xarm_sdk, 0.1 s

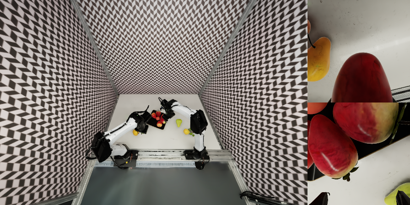R 306 -80 88, -3 -2 -100, 63 -78 0, 70. L 169 162 122, 5 -4 -100, -29 -96 3, 51. Camera -118 59 882, 63 1 -78, 0 -100 -1
right.set_servo_cartesian([305.8, -80.1, 87.6, -179.8, 2.4, 38.7])
right.set_gripper_position(650)
left.set_servo_cartesian([169.2, 161.8, 121.6, 178.4, -3.4, -16.9])
left.set_gripper_position(470)

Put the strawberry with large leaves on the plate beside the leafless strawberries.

right.set_servo_cartesian([304.4, -108.5, 108.2, -179.8, 0.7, 28.6])
right.set_gripper_position(705)
left.set_servo_cartesian([204.1, 139.3, 136.0, 177.2, -6.5, -26.5])
left.set_gripper_position(444)
